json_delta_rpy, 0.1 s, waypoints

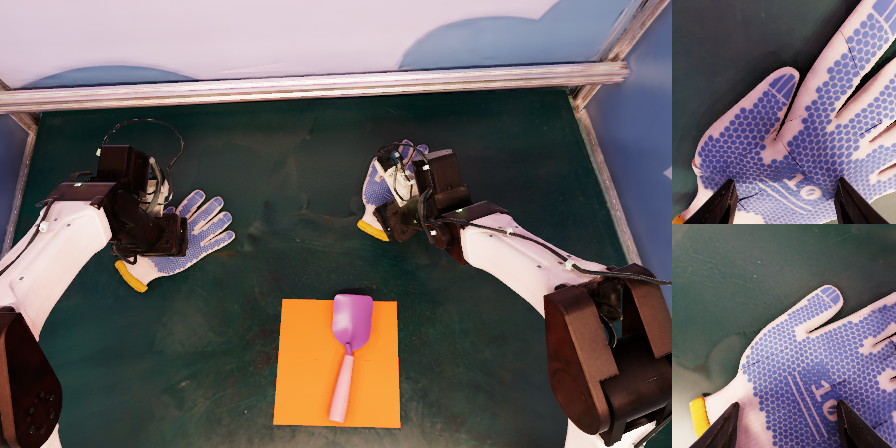R 501 -138 18, 52 31 -80, 51 -86 0, 71. L 450 280 19, 15 0 -99, -4 -100 -1, 71. Camera 158 -6 760, 39 -3 -92, -6 -100 0

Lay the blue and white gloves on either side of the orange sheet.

{"right": {"position": {"x": -22.3, "y": -26.5, "z": -12.1}, "rotation": {"roll": -6.1, "pitch": 6.9, "yaw": -17.7}, "grip": 0.73}, "left": {"position": {"x": -26.5, "y": -11.4, "z": -4.8}, "rotation": {"roll": -2.4, "pitch": 3.1, "yaw": -16.5}, "grip": 0.72}}
